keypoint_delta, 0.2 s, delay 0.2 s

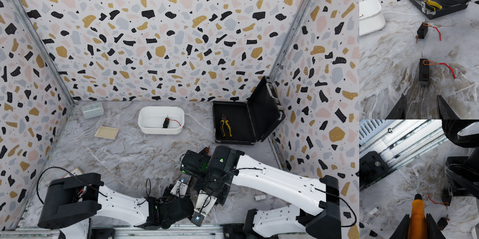R 115 675 236, 1 100 0, -87 0 49, 20. L 34 779 311, 37 51 78, 89 5 -45, 42. Camera 855, 2 75 66, 100 -3 0

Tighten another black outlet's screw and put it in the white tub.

R500500500483500510519500490 L504513502499486509505491503
